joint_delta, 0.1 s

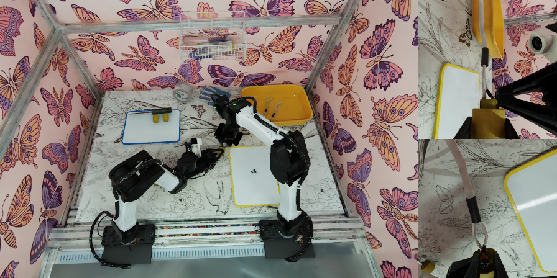R joints 30 113 96 -69 -8 57, 330 -83 115, -2 17 -99, -45 -88 -14, 13. L joints -49 113 37 65 7 -82, 300 -67 97, 55 -81 -19, 2 -22 98, 31. Camera -150 -9 974, 51 -1 -86, -4 -100 -1

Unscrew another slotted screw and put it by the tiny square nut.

R503496496506500502501 L499499500502499500469
